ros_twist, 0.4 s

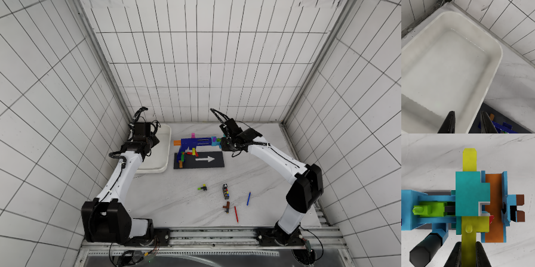R 382 -85 207, 53 5 -85, 4 -100 -4, 13. L 390 323 237, 70 17 -69, 51 -80 32, 22. Camera -120 61 893, 65 0 -76, 0 -100 0

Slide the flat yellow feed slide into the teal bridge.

right_twist: {linear: {x: -0.002, y: -0.002, z: -0.002}, angular: {x: -0.01, y: -0.02, z: -0.03}}
right_gripper: {position: 0.027}
left_twist: {linear: {x: 0.000, y: 0.000, z: 0.000}, angular: {x: 0.00, y: 0.00, z: 0.00}}
left_gripper: {position: 0.021}
